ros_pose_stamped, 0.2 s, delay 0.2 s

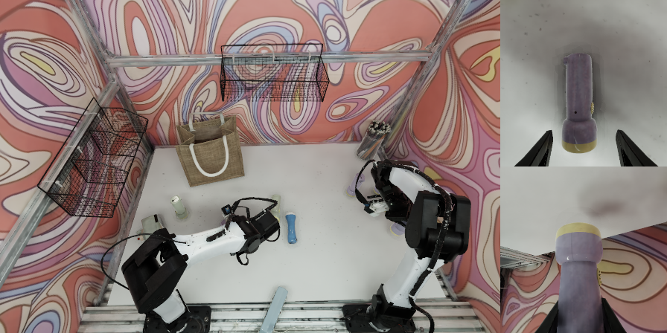R 269 -462 112, -34 -59 -73, 86 -51 2, 36. L 244 127 72, 46 25 -85, 51 -86 3, 64. Camera -94 65 882, 63 1 -78, -1 -100 -2
right_pose: {position: {x: 0.2694, y: -0.4624, z: 0.1118}, orientation: {x: 0.810, y: 0.457, z: -0.315, w: 0.189}}
right_gripper: {position: 0.0361}
left_pose: {position: {x: 0.2444, y: 0.1266, z: 0.0716}, orientation: {x: -0.926, y: -0.260, z: -0.267, w: 0.061}}
left_gripper: {position: 0.0636}

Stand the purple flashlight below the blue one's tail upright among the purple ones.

right_pose: {position: {x: 0.2687, y: -0.4673, z: 0.1113}, orientation: {x: 0.803, y: 0.460, z: -0.331, w: 0.187}}
right_gripper: {position: 0.0000}
left_pose: {position: {x: 0.2402, y: 0.1303, z: 0.0721}, orientation: {x: -0.927, y: -0.256, z: -0.262, w: 0.078}}
left_gripper: {position: 0.0641}
